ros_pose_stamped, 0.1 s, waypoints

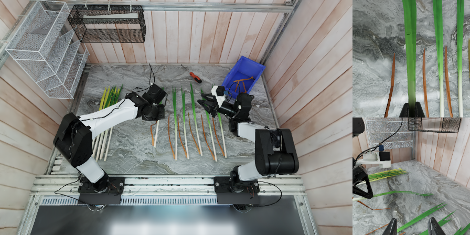R 343 -149 200, 49 87 -5, 87 -49 -1, 31. L 309 55 108, 35 -19 -92, -2 -98 20, 8. Camera -140 -26 895, 48 -1 -88, 0 -100 1
right_pose: {position: {x: 0.3426, y: -0.1491, z: 0.2004}, orientation: {x: -0.627, y: -0.364, z: -0.592, w: 0.351}}
right_gripper: {position: 0.0310}
left_pose: {position: {x: 0.3089, y: 0.0555, z: 0.1085}, orientation: {x: 0.979, y: 0.008, z: 0.177, w: 0.101}}
left_gripper: {position: 0.0081}

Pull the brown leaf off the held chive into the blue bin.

right_pose: {position: {x: 0.3400, y: -0.1094, z: 0.1911}, orientation: {x: -0.618, y: -0.378, z: -0.580, w: 0.372}}
right_gripper: {position: 0.0318}
left_pose: {position: {x: 0.3329, y: 0.0437, z: 0.2062}, orientation: {x: 0.948, y: -0.034, z: 0.156, w: 0.274}}
left_gripper: {position: 0.0052}
